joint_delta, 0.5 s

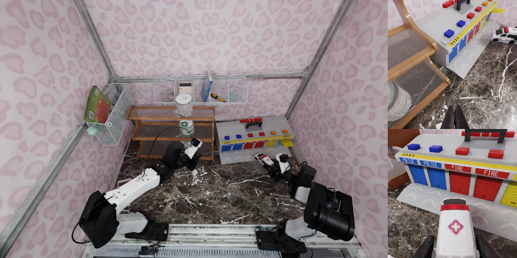R joints -25 86 20 37 -54 -22, 339 -310 102, 81 52 -28, 53 -85 -3, 44. L joints -33 71 47 -6 12 5, 311 68 204, 60 -63 -49, -71 -70 3, 0. Camera -133 25 898, 66 9 -74, 8 -100 -5

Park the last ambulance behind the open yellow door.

R462621520680635578456 L493496501498458488500
